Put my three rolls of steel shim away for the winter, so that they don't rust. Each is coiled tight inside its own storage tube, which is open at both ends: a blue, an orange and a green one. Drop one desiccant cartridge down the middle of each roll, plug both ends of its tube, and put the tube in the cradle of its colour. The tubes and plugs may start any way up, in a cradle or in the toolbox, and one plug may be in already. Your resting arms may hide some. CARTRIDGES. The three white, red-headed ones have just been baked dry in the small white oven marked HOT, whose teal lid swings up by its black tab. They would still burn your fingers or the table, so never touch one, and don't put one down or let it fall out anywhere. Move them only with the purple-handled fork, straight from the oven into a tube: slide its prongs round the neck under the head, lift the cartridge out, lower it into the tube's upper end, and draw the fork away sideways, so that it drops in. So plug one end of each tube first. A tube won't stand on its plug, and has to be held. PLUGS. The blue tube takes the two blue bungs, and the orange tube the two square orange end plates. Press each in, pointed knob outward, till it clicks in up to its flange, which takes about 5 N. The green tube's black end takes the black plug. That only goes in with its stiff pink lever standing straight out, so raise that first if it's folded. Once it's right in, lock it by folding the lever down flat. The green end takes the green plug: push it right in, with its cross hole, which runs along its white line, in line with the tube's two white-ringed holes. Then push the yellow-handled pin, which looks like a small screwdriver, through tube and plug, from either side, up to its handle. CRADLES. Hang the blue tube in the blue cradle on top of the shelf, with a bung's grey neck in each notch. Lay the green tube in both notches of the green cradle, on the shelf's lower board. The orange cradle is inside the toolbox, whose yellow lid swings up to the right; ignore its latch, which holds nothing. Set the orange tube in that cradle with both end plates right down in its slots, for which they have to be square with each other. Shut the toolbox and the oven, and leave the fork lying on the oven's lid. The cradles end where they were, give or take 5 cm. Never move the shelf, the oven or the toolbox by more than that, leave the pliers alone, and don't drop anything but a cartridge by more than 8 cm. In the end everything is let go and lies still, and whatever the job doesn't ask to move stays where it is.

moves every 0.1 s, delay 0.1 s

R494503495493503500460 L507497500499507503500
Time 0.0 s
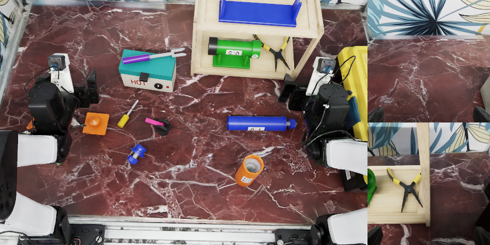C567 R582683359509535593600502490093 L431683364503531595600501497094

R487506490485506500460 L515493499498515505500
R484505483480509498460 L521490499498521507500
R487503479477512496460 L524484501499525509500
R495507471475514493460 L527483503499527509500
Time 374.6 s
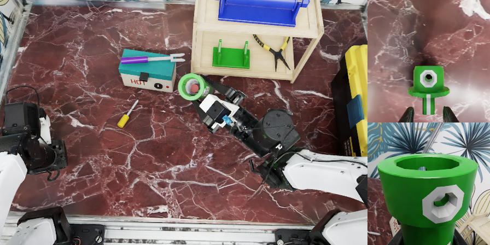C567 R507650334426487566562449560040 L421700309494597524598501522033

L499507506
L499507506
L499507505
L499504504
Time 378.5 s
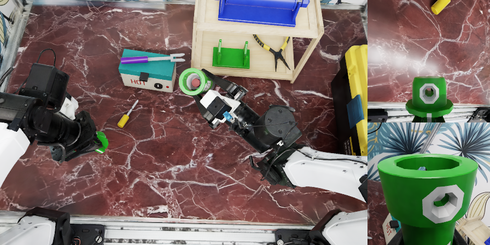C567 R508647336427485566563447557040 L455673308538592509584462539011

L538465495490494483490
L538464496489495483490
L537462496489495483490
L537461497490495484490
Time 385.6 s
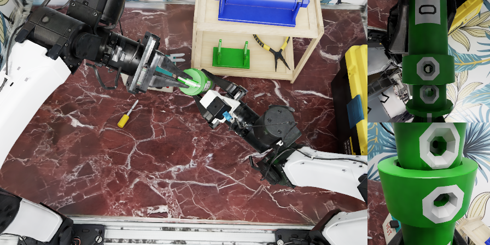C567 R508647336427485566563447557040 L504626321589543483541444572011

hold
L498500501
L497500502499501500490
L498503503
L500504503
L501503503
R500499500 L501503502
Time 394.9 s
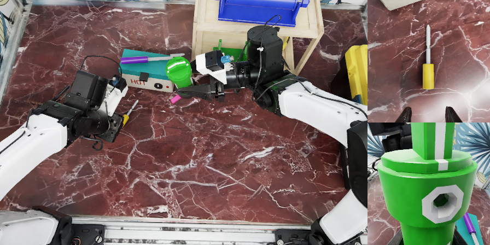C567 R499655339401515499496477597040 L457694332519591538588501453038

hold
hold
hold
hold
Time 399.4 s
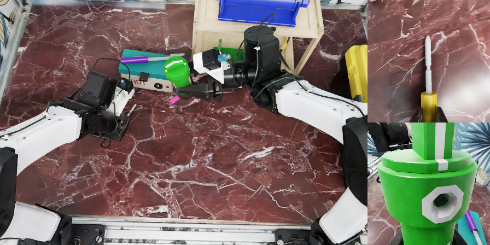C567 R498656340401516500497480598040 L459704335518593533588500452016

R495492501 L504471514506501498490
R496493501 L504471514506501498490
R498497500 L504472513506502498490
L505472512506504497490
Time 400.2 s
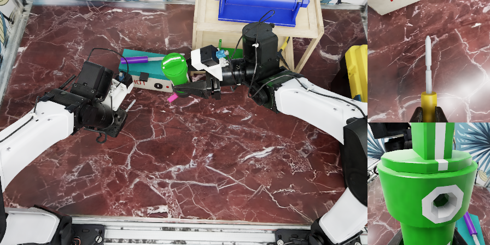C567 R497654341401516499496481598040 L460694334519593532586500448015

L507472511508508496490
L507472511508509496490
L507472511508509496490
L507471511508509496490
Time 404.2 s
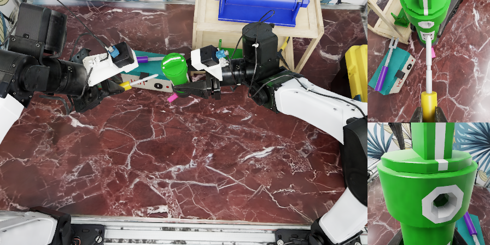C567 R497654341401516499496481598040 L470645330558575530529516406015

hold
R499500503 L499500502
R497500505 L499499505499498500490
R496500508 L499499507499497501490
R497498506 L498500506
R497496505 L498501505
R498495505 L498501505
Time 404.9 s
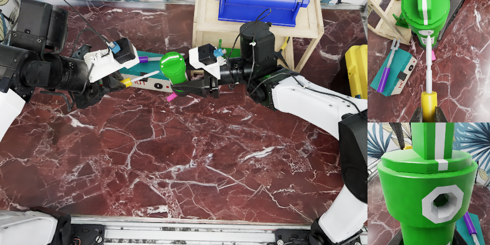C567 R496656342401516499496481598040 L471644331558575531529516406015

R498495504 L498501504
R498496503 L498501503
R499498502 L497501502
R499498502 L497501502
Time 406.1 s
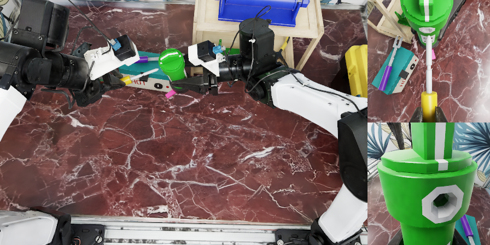C567 R495654343401516499496480598040 L470644333557576531531515406015

hold
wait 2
R499499502 L500500502
R498499504 L501499505500499499490
R497499505 L502499507
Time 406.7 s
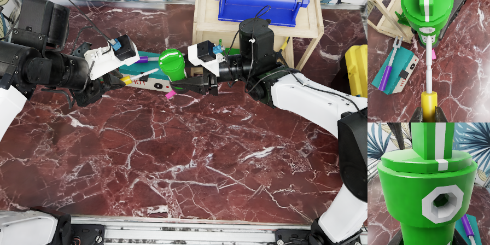C567 R495654343401516499496481598040 L470645333557576531531515406015

R497501506 L502497507
R497503505 L502496508
R497503506 L502496508
R497502505 L502497508
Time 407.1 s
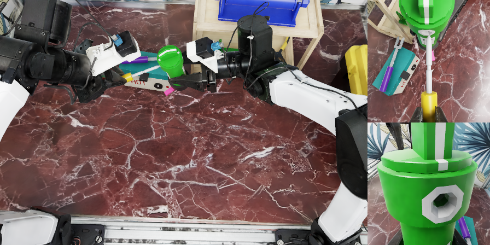C567 R494654345401515499496480598040 L471645335556577531532515406015

R497502505 L503497508
R497501503 L503497506
R497501501 L504496504
R498501500 L504496502
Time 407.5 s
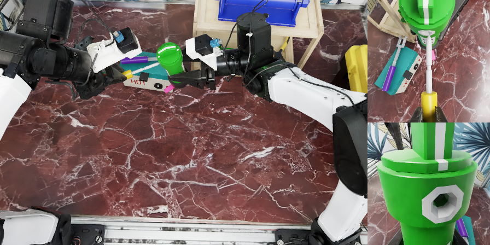C567 R494654347401516500497481598040 L471645337555577531532515407016

R498501499 L503496502
R498501499 L503496502
R498501499 L503496502
R498501499 L504496502
R498501499 L503496502
R499502499 L503496502
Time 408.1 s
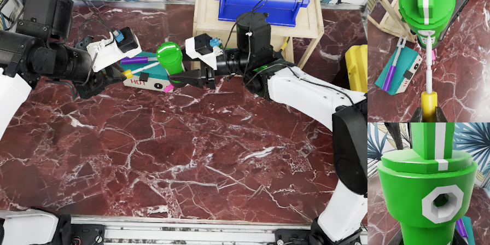C567 R494654347401516500497480598040 L471645337555577531533515407016

R499501498 L503496501
R499501498 L503496501
R499501498 L503496501
R499501498 L503496501
R499501498 L503496501
R499501498 L503496501
R499501498 L503496501
R499501498 L503496501
R499501498 L503497501
R499502498 L498497500
R499502498 L493497500
R499502498 L491495499
R499502498 L490494497
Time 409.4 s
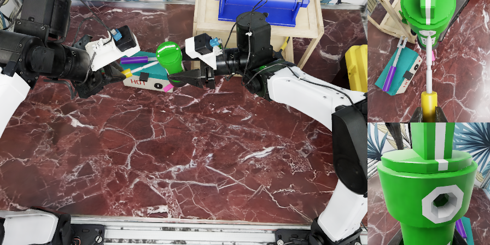C567 R494654347401515500496480598040 L470644337557576531533514407016

R501502500 L494496496
R504502502 L494501496500499503490
R504502503 L496501498500499503490
R504502503 L497500498500499503490
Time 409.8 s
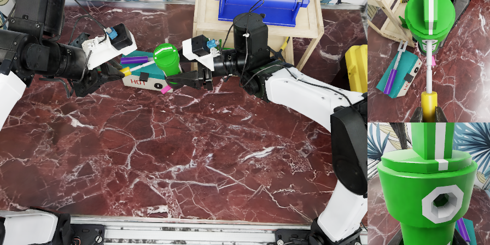C567 R492654346401515499495480598040 L470643337559574531531514406016

R504502503 L498500499500498503490
R504502503 L498500500500498503490
R504502503 L499499500500498503490
R503502502 L500499501500498503490
R501502501 L500499501500498504490
R501503501 L500499501500497504490
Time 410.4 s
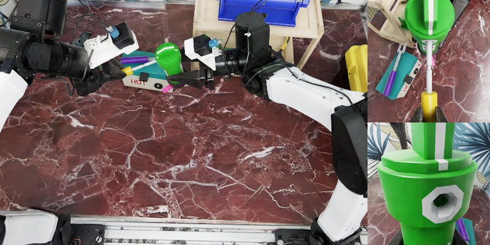C567 R493654347401515498495480598040 L471642337560574530530514406016

R500503501 L498500500500498504490
R499503500 L497500499500498503490
R499503500 L496500499501498503490
R499502500 L496499499501498503490
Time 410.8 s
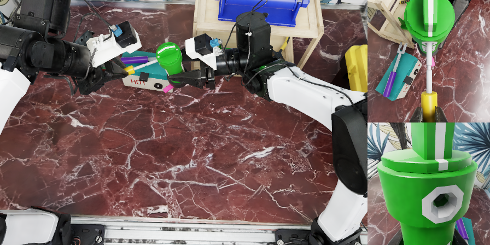C567 R494654347401515499496480598040 L472642338559575530530513406015

R499502500 L496500499501498503490
R499502500 L496500499501498503490
L496499499501498502490
L496499499
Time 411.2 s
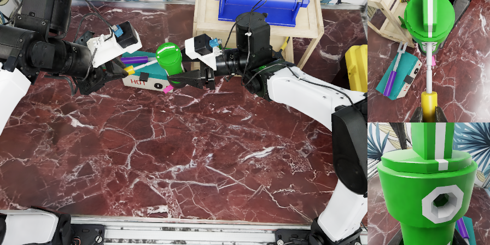C567 R494654347401516499496481598040 L472643338558575530531514406015

L497499499
L497499498
L498499498
L498499499
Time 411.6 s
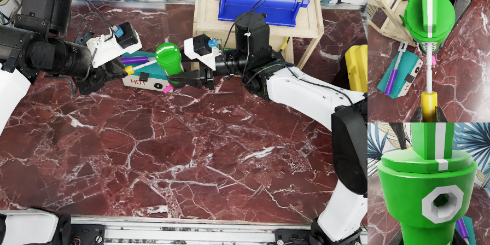C567 R493654347401516499496481598040 L471643338557576531531515406016

hold
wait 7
R500502499 L502501500
R499502497499499500490 L504502500
R499502497 L507501502
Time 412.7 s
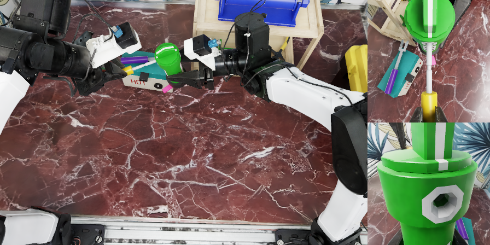C567 R493654347401515499496480598040 L471642337557576531532515406016

R499502498 L509500504
L511499505
L513497507502501498490
L512497507
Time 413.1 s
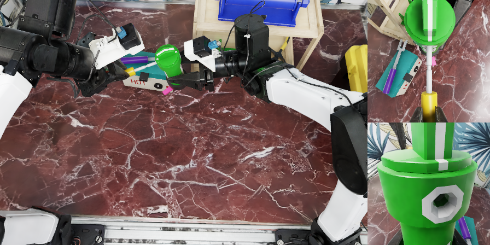C567 R493655346401516498495481598040 L473643337556577531533514407016

L512497508
R499499501 L513497509
R499499501 L513496509
R499499501 L512497509
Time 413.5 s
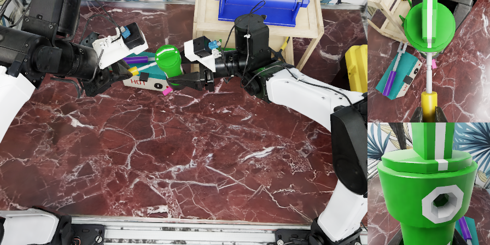C567 R493655346401515498495481598040 L474642337556577532533515407016

R499499502 L510497509
R499499502 L509497508
R499499502 L508497508
R499499502 L508497508501503499490
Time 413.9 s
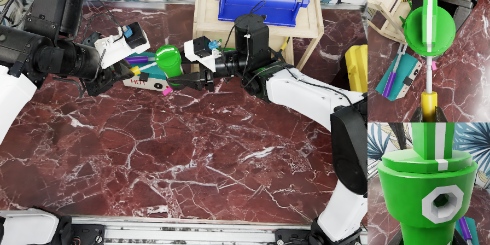C567 R493655346401515498495481598040 L475642337556576532534515407016

R499499502 L508497508
L507498506
L504498504
L503498502
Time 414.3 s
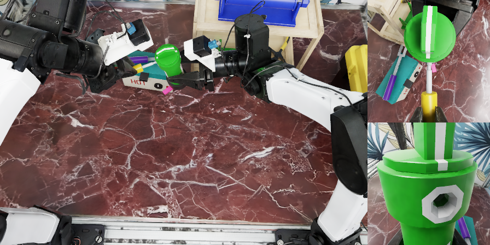C567 R493655346401516499496481598040 L476642338556576531533514407016

L503498502
L502499502
L502500501
R500501498
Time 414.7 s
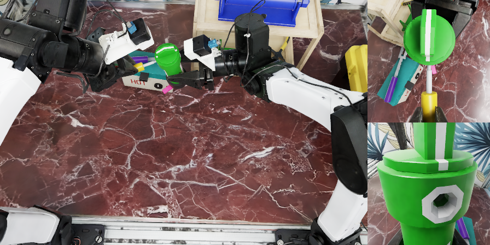C567 R493654347401516499496481598040 L477642339557576532531515406016

R500501498
R500501498
R500501498
R500501498
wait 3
L502500501
R499501498 L506500502
R499501499 L508500503
L508500504
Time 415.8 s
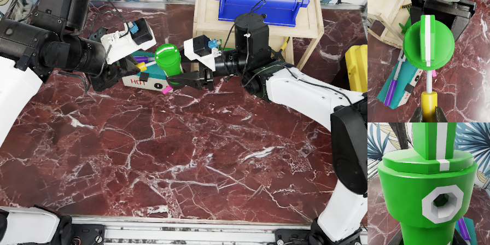C567 R493654346401515498495481598040 L478641339558575531530516406016

L508499504
L507499504499497501490
L503500503499497501490
L503500503499497501490
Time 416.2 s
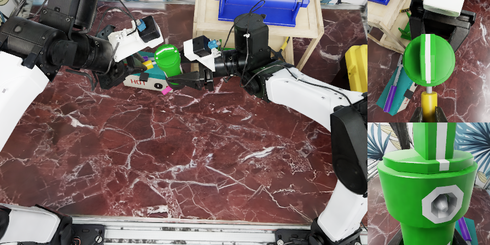C567 R493654346401515498495481598040 L482641340559574531530516406016

L504500504499497502490
L503500504499498502490
L503500504499498502490
L505499504
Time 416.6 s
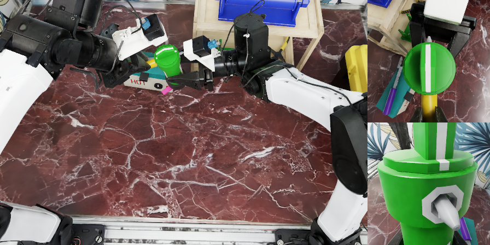C567 R493654346401515498495481598040 L483641340559575531530515406016

L505499503
L504499502
R499501498 L503499501
R499500498 L503499501
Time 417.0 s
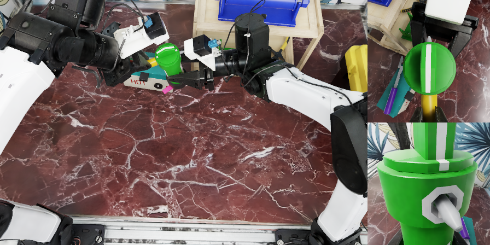C567 R493655347401516499496481598040 L484641341558575531531515406016

R499501498 L503499501
R499501498 L503499501
R499501498 L503499501
R499501498 L503500501
L503499501
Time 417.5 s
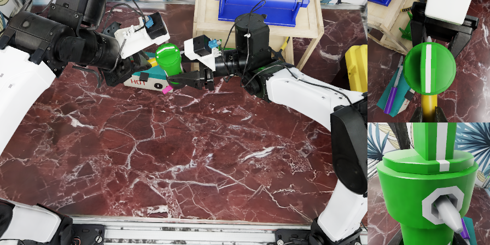C567 R493655347401515499496481598040 L484641341557576531531515406015

L503499502
L502499502
L502499502
L502499502
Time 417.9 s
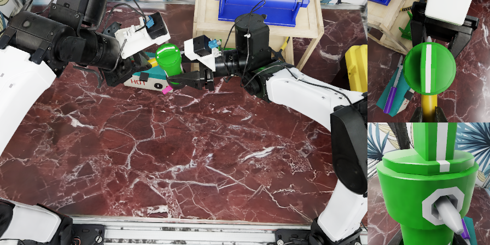C567 R493655347401515499496481598040 L484641341557576531531515406015

L502499502
R500500500 L501499502
R502499501 L500499502
R502499502 L499499502
R503499503501500500490 L498499502
R503499503 L499499502
R503498503 L499499502
R503498503 L499499502501500500518
R503498503 L499499502501500500518
R503498503 L498499502501500500515
R503492503503501501490 L493512495496499504500
R503486503505501502490 L490520491492498506500
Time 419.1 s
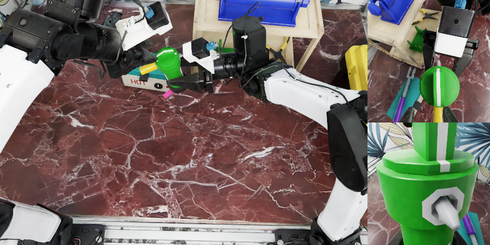C567 R493658346402518498495484599040 L486635344562570536531521407032

R503485504505501503490 L490520491492498506500
R503486503504500503490 L488517489492498506500
R502486502504500503490 L487511489494498505500
R501486501504500502490 L484499489496499504500
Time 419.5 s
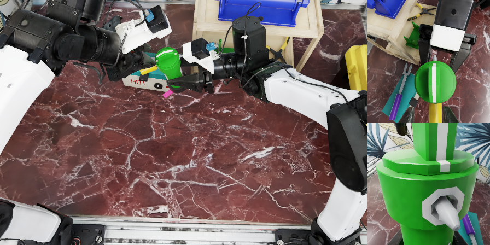C567 R493658346402518498495483599040 L485638342560573533531518407032

R501487501503500502490 L482490488498499503500
R506491493498506501490 L477478486
R510496486493512500490 L476467484
R515503483487518500490 L483472485
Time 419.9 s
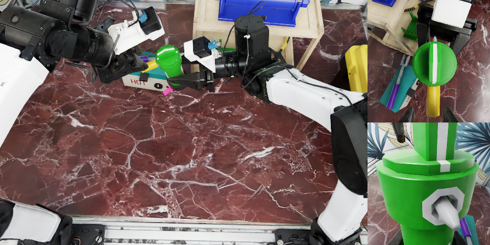C567 R494655345401516501498482598040 L481636341557576532532515407032

R517507488484521500490 L490482486
R515509493483522501490 L496494488
R515510496482523501490 L497497491
R515510498481523503490 L497496494
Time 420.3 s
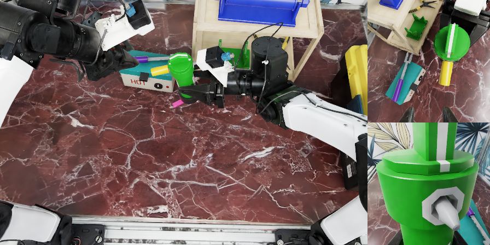C567 R501656339403517517516495599040 L478631339557575533532516407032

R516509500481523504490 L498495495
R516510503482523505490 L498494496
R516510504482523506490 L499494497
R517510506482523507490 L499495498
